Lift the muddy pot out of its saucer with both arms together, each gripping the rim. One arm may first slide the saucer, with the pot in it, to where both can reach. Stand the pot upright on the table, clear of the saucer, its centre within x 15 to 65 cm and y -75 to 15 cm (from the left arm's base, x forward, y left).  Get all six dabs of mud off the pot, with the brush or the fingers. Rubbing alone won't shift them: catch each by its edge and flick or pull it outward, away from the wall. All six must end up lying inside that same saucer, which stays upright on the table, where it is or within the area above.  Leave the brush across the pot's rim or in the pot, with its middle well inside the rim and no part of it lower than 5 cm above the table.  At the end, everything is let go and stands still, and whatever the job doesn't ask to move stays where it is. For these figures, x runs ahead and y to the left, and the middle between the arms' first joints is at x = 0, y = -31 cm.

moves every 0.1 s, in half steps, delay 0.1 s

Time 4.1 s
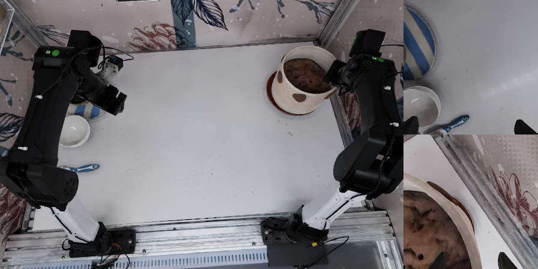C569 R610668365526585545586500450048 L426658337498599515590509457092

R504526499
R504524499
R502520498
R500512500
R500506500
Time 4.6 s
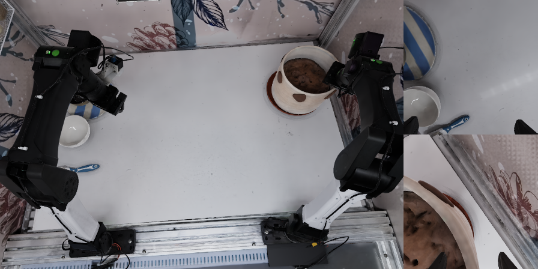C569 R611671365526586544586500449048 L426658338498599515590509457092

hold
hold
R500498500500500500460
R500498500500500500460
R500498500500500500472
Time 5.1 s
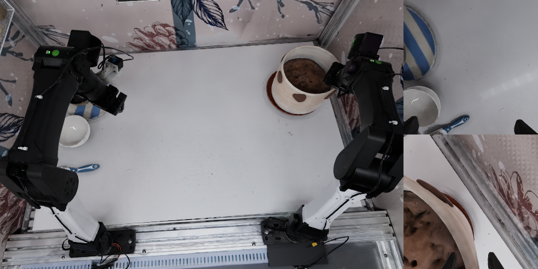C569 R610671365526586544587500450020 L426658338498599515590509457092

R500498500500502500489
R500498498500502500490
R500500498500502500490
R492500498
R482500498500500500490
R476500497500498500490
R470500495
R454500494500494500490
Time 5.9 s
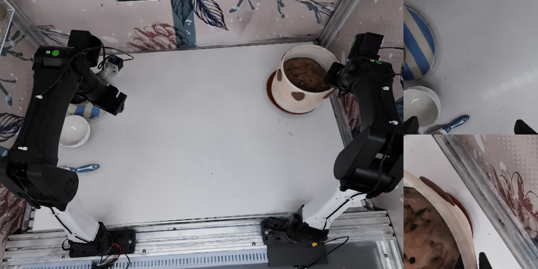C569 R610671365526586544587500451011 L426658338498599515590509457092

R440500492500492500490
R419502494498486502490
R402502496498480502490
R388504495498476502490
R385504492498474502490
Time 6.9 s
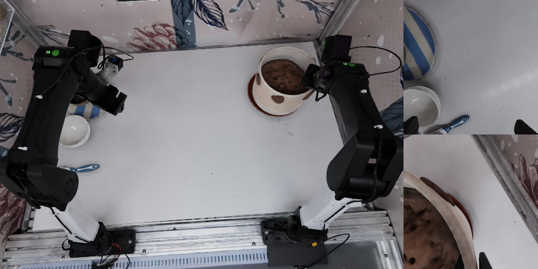C569 R592671364523585547590499457011 L426658338498599515590509457092

R509500504
R505498505
R497498503500498500490
R487498501498496502490
R479498501498494502490
R473498500498492502490
R461498499498490502490
R449498497498488502490
R427498496498484502490
R407500493498480502490
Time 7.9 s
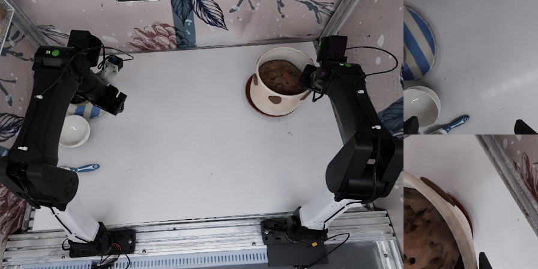C569 R590671364523585547590499457011 L426658338498599515590509457092

R394500490498476502490
R391502485498474502490
R391502481496474501490
R398502479496476501490
R401502477496476501490
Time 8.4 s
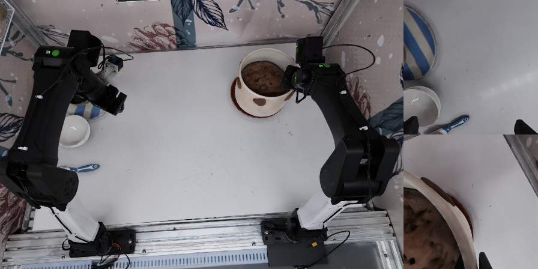C569 R574671364519585550594499465011 L426658338498599515590509457092

R403502476496476501490
R403502476496476501490
R401502475496476501490
R401502475496476501490
R401502475494476501490
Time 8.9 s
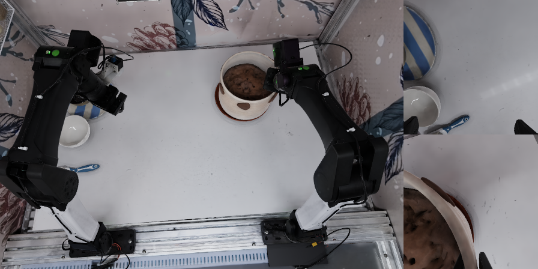C569 R559671363514584552597499474011 L426658338498599515590509457092

R401504477494476501490
R403504478496476501490
R402502482496476501490
R401502484496476499490
R399504485496476501490
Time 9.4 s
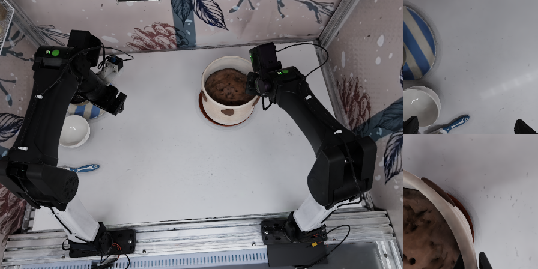C569 R544671361509585552599499484011 L426658338498599515590509457092

R399504485496476499490
R399504483496476501490
R399504483496476499490
R406506483494478501490 L518498519510498494500
R409506483494478499490 L537494537517498488500
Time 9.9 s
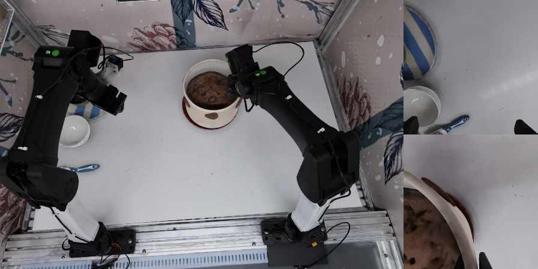C569 R528671360504585553600499494011 L426658338498599516590509457092

R422506482496480499490 L569488567530496478500
R435506481496482499490 L593482589540496468500
R440506482494484499490 L605480606546494461500
R442506485494484499490 L609482617549496458500
R438506484496484499490 L594490608541498464500
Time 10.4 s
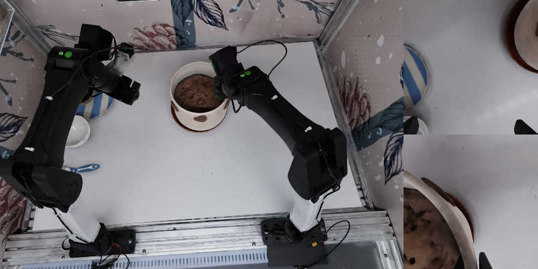C569 R518671359500585553600499500011 L440655349510593535591506458092

R439506480496484499490 L582498599535500471500
R449506482496486499490 L554504570523500481500
R458508484496486499490 L531506546513498487500
R469508485496488499490 L514504528508498492500
R474508486496490499490 L508506520505498495500
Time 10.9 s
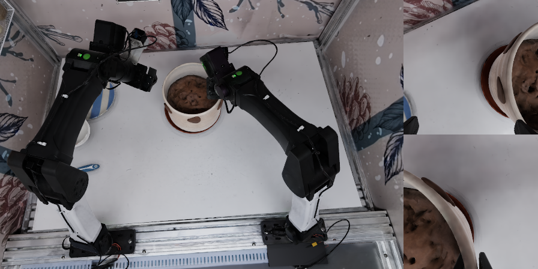C569 R513671359499585553600499503011 L451654361522584549591501458092

R474506486496490499490 L507510516
R474506486496490499490 L505510513
R476508486496490499490 L504510511
R480506487496490499490 L503508507
R488506491496492499490 L502506502
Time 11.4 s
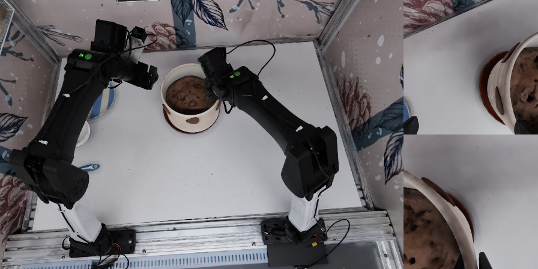C569 R511671358498585553600499505011 L452655363523583551591500459092

R497506495497496497490
R503506497
R505506497
R505506497
R505506497
R505506497
R505506497
R505506497
R505506497
R505506497
R505506497 L529500498505506495474
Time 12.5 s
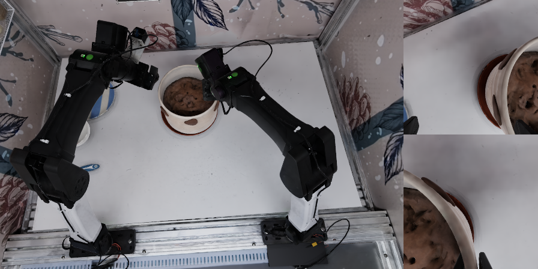C569 R509671358497585553600499507011 L452655363523583551591500459092

R503506497 L560502499512512492474
R503504497 L579510504516516491469
R503504497 L587502514521516488482
R502504498 L565504531523510489489
R502504498 L543516545521504490500
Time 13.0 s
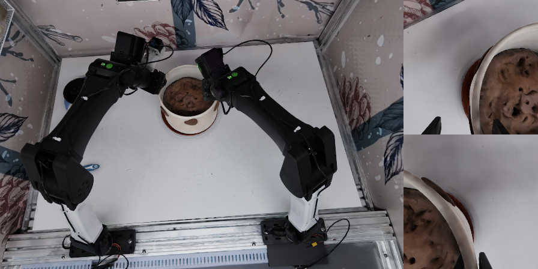C569 R509671358497585553600499507011 L464663362529582550587499452049

R502504498 L530536550514500493500
R502504498 L525556553509498496500
R502504498 L518548539
R502504498 L509528525
R502504498 L503496513504498499460
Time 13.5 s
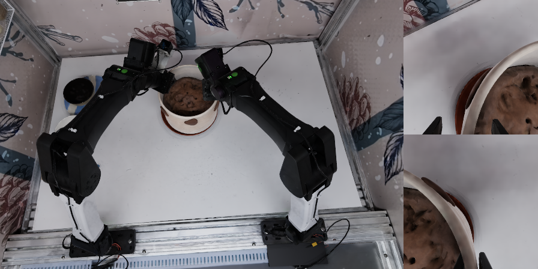C569 R509671358497585553600499507011 L469671369532578554587499451048

R502504498 L500480508506500499460
R502504498 L501482504504500499472
R502504498 L497484505504498501487
R502502498 L499484506504498501488
R502504498 L499484506504498501488
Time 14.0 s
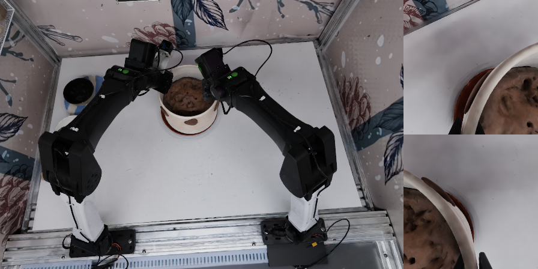C569 R509671358497585553600499507011 L469671369532578554587498451013

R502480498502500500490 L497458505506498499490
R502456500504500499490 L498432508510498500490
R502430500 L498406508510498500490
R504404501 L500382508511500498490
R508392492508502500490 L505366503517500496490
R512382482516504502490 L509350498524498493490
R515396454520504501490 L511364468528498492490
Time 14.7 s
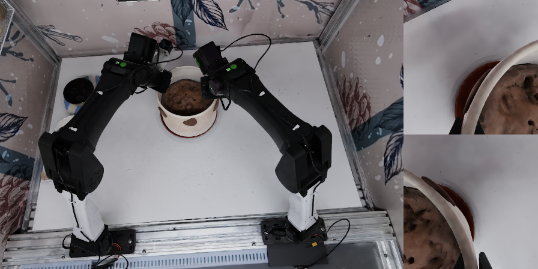C569 R509668355496589545599499510011 L468669366529584546587497451013

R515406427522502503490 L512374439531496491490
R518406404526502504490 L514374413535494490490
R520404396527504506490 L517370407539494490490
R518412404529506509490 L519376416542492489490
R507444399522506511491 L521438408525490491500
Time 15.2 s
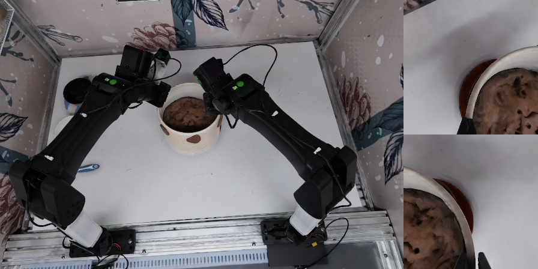C569 R511661337497588546599495516005 L469657348531580552587498450001

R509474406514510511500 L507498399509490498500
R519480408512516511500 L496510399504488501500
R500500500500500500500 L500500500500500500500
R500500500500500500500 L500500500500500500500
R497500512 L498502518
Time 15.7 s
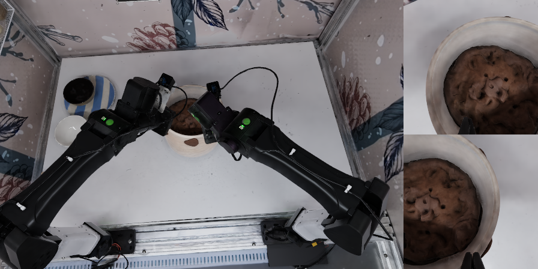C569 R508658322492586551597495523000 L473656331532578554587498450000

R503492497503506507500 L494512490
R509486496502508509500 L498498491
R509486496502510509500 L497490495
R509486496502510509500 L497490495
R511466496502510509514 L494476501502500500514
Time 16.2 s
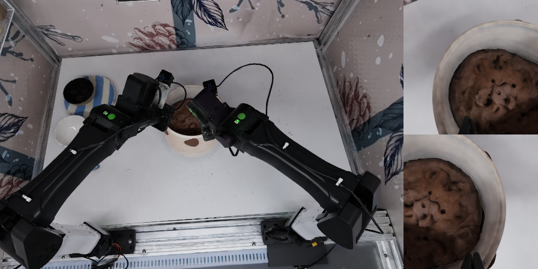C569 R507659323493586550596493526000 L472658332531579553587498451000

R511446496502510509506 L493462505500502500508
R524440510500508508512 L480464524494506501519
R536434529502510509507 L475470546491510502512
R543444555503510513526 L463498561483510504525
R546448576507510516519 L460524557476514507516
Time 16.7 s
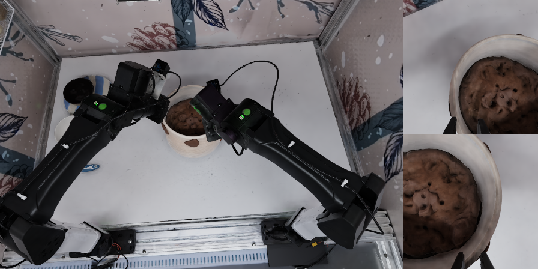C569 R511657321494590543597494525018 L470652337532579552587497451025

R542454587508506518528 L464530551472518506525
R535456590508504518519 L467522548472520504517
R527456586510502519523 L472514541477518503519
R520452583514500518513 L477516530479518501510
R506452563517500516507 L487516505481514502506
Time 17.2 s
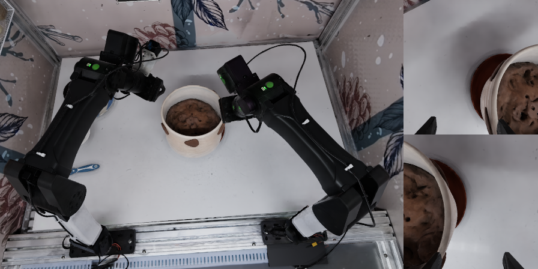C569 R523658332493593535598500520060 L462655351532585541584493447061

R497450549520500513500 L493514494485512501500
R491450541522500511500 L499512487490508500500
R491448541524502512500 L500508492494506499500
R490448543524504512500 L500506498496504499500
R492448543524506512500 L500506500
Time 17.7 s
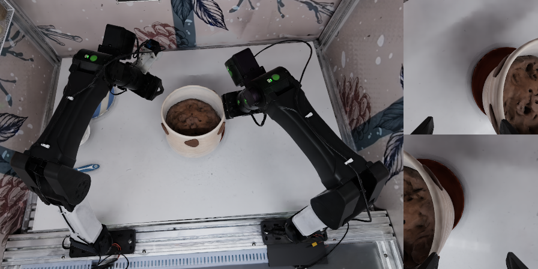C569 R524658334491594533598502522063 L461656351533588535582491444064

R491454539523504509500 L500506500
R493468531519504506500 L500504502
R499480520513504505500 L499504504
R503486513508504502500
R505490507506504501500
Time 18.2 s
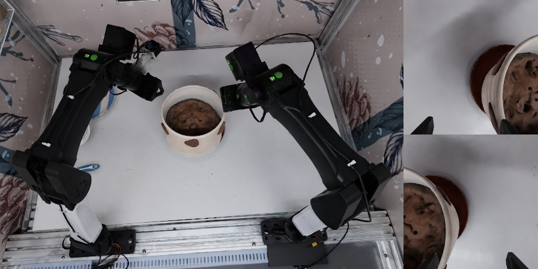C569 R522653338487590541598504522063 L461657351534588533581490443064

R504492501
R502492498
R501494496
R501496496
R501496496
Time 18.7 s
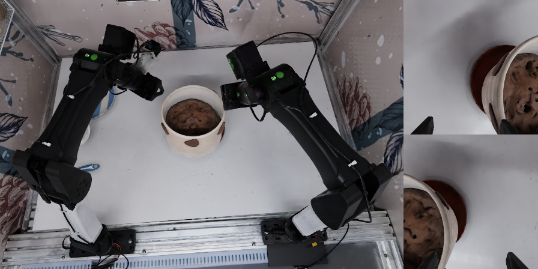C569 R523652339487590543598504521063 L461657351534588533581490443064

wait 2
R500504498
R500504498
R500504498
R500504498
R500504498
R500504498
R500504498
R478520497498498500490 L524502493502500502490
R456536496500496500490 L551508485505500505490
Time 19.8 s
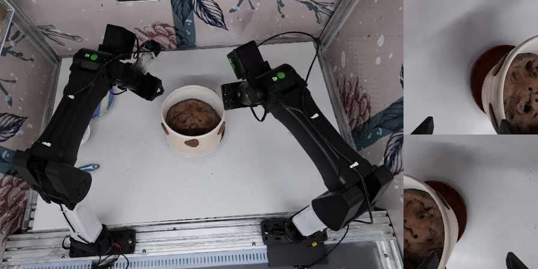C569 R523651339487589543598504520062 L461657351534588533581490443062

R446558502500496500488 L560522487505498507488
R441574509502496500493 L563536486505498507493
R456582523 L539550499503494507500
R468586534 L520560511503492505500
R477586538 L507566522503492503500
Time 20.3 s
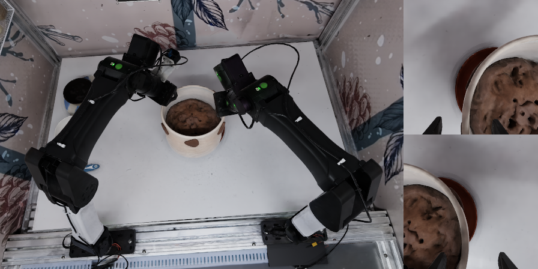C569 R516661338486589543597505523048 L472662349533589533580493440048

R479584538 L511574523503494503500
R483562531 L509558516
R486540524 L506536512
R491518514500500500460 L501510504502496502460
R494508507500500500460 L498496500502496502460
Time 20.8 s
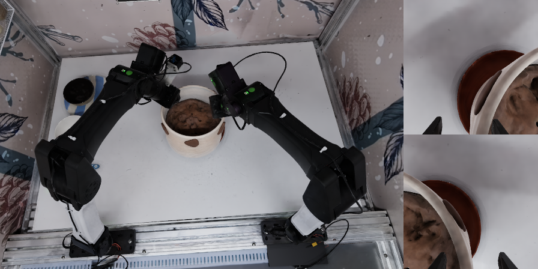C569 R513670342485589544597505522038 L473671352532588534581494441039

R497512505498500500472 L497500497501496504471
R500514500497500497488 L487500503501492504488
R500516500497500497489 L487500503501492504489
R500516500497500497489 L487500503501492504489
R499512514501498496490 L484498515507490504490
R495510530506496493490 L482496525512488503490
R490510545512494494490 L477496538516484502490
R486510560516490493490 L474496550520482501490
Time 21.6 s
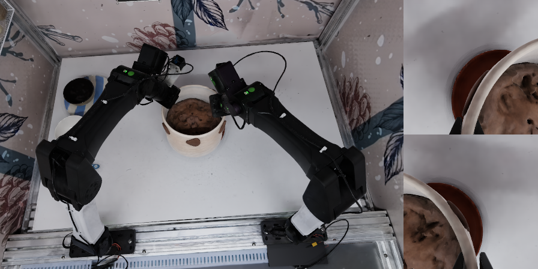C569 R512670343484588545597506523012 L475671351534588533579492440012

R484512572518488494490 L470498559524480501490
R482514586520488492490 L467500571527478500490
R479516592518488494490 L466502576524478501490
R481518594516488493490 L469502581522480503490
R485520593513492495490 L473504584520482503490
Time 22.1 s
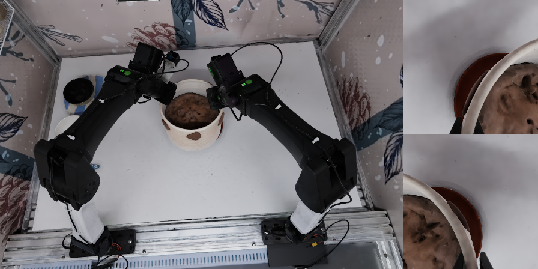C569 R509669350481586547595504531012 L472671356532586539584493446012

R490520590513494495490 L478506585519486504490
R494520564510496494490 L484504562516490504490
R498522536505498495490 L486506536509492504490
R499522522503500495490 L490506524507494504490
R499522520 L491506523507494506490
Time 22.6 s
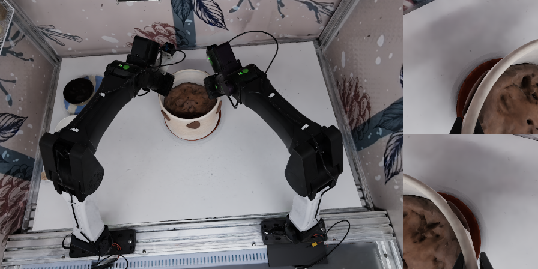C569 R507670360479584550594503535012 L470671364531584545586495450012

R500520518 L491506523507494506490
R500520518 L491506523507494506490
R500520518 L491506521507494504490
R500520516 L492506519507494504490
R500520516 L492506519507494504490
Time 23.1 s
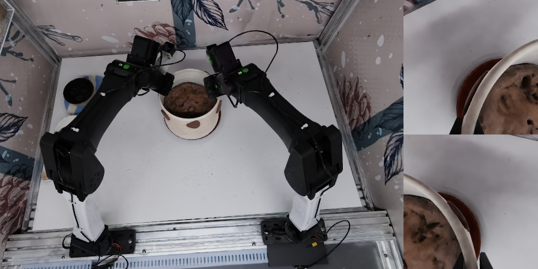C569 R507670361479584550594503535012 L470671365531584545586496450012

R501520515 L492506519507494504490
R501520513 L492506517507494504490
R501520513 L492506517507496504490
R501520513 L492506517507496504490
R501520513 L493506515507496504490
R502520511 L494506515505496503490
R502520511 L494506515505496503490
R502520511 L493506515505496503490
R504520511 L493506515505496503490
R504520511 L493506515505496503490
R502520511 L494504515505496503490
R502520511 L494506515505496503490
R501492504498502498490 L496480509502496502490
R500464498494500499490 L497454503498498502490
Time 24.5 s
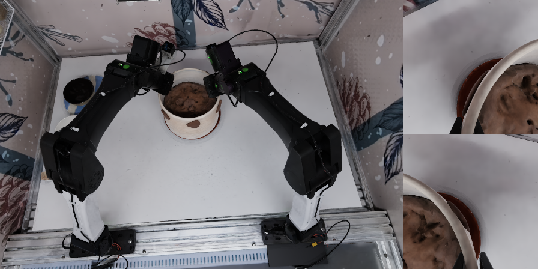C569 R507670361479584550593503536012 L469671365530584546587496450012

R501438496 L498428502
R503412486 L496402489
R504400456 L496388456
R504394437 L496384436
R506420401500500500490 L499410397498494500490
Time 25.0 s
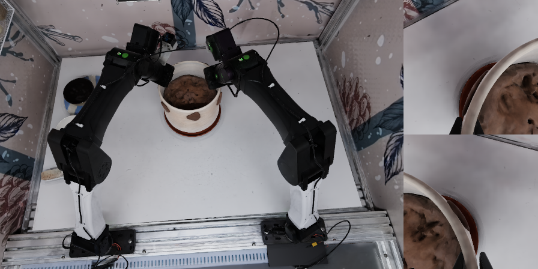C569 R508665365480585548593502536012 L470667369530585544586496449012

R509428369500498502490 L498418364500490498490
R515424345 L502414340505488497490
R516418350509502506490 L505406345512486494490
R515422364514506509490 L505408362514484493490
R513432372514506509490 L505420370516484493490
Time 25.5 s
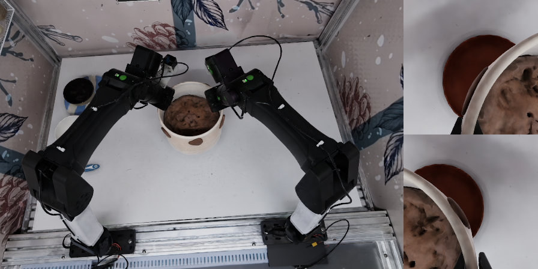C569 R509664342480589542591501541010 L471666345527588538586495449010

R510444375512504509490 L503432371514482493490
R510452375512504509490 L501442369512482492490
R509456373510504509490 L501446369512482492490
R510460375510504510490 L501450369512482492490
R509476397508504510490 L499466395510482492490
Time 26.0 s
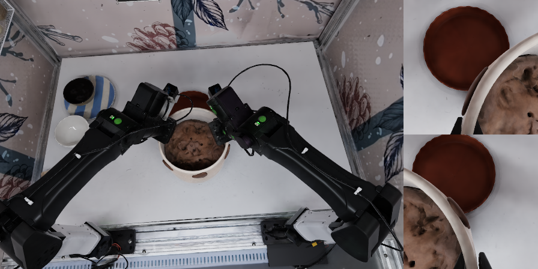C569 R511661318479588544590500543010 L473663320526587541587498451010

R506494419508506510490 L498484418508484492490
R502518453506508510490 L494510454506486491490
R499532477506508510490 L493524478508486492490
R497528493509508512490 L491520494510486492490
R498520502511508513490 L492510500514486491490
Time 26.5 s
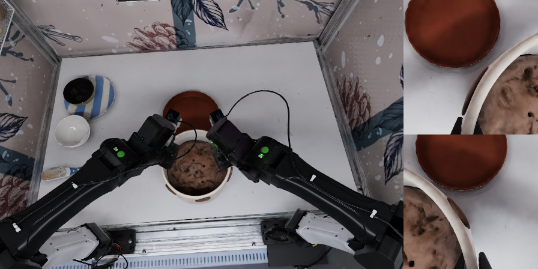C569 R513669305480588543589499545010 L474671306525588541588497452010

R498512502513508513490 L491502504514486491490
R497522505512508511490 L492514506512488491490
R494522507508508510490 L492514508508490492490
R494520509505508507490 L491514512505490495490
R492510508503506507540 L489508512505492497540
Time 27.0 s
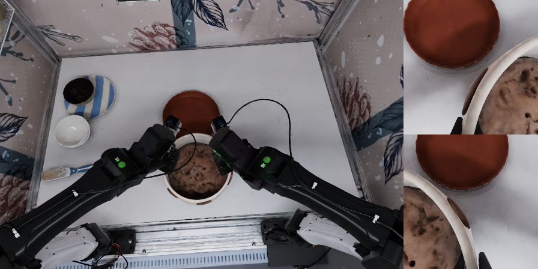C569 R513671304477585547589499545010 L475673305527584546589497454011

R491502510503508507540 L489500512504492499540
R494500507503506505536 L487498503500494498536
R501492496501504506508 L495494476492504498508
R502490492 L497496469490506498500
R502492490 L495498466488508497500
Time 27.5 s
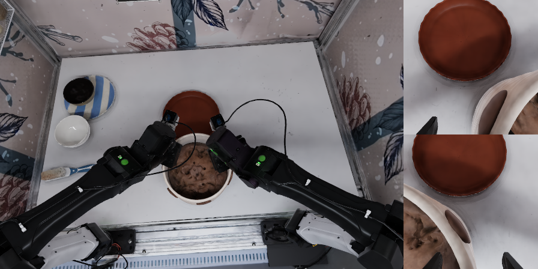C569 R512673306478584550591499542056 L474673311523581554592501460056

R505492489 L495498466488508497500
R505494489 L495498466488508497500
R505494489 L495498466488508497500
R505496489 L495502466488508499500
R504500491 L496508472487506501500
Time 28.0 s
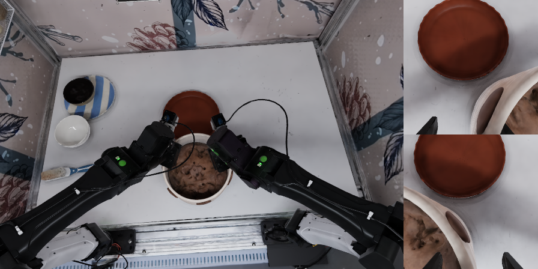C569 R512671306477583551591500541056 L474671310525581554591499459056

R504506491 L497512479489504504500
R502508492 L499510487493502503500
R501506494 L499506494
hold
hold
